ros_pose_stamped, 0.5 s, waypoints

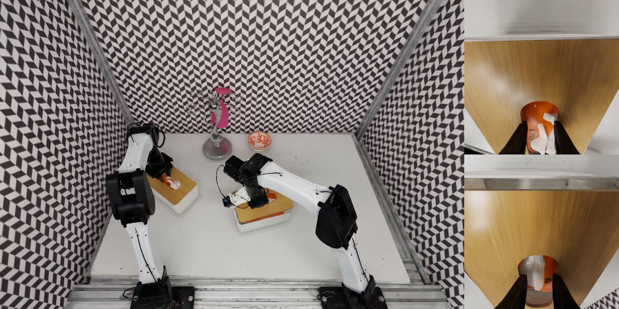R 300 -12 114, 15 -15 -98, 96 27 11, 28. L 410 353 104, -1 -9 -100, 78 -62 4, 28. Camera -118 69 890, 63 1 -77, 0 -100 -1
right_pose: {position: {x: 0.3003, y: -0.0119, z: 0.1137}, orientation: {x: 0.603, y: 0.790, z: -0.015, w: 0.109}}
right_gripper: {position: 0.0281}
left_pose: {position: {x: 0.4105, y: 0.3527, z: 0.1044}, orientation: {x: 0.899, y: 0.435, z: -0.026, w: 0.037}}
left_gripper: {position: 0.0280}

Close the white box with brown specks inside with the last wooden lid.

right_pose: {position: {x: 0.2947, y: -0.0103, z: 0.1117}, orientation: {x: 0.605, y: 0.789, z: -0.019, w: 0.109}}
right_gripper: {position: 0.0371}
left_pose: {position: {x: 0.4096, y: 0.3574, z: 0.1005}, orientation: {x: 0.899, y: 0.436, z: -0.025, w: 0.028}}
left_gripper: {position: 0.0369}
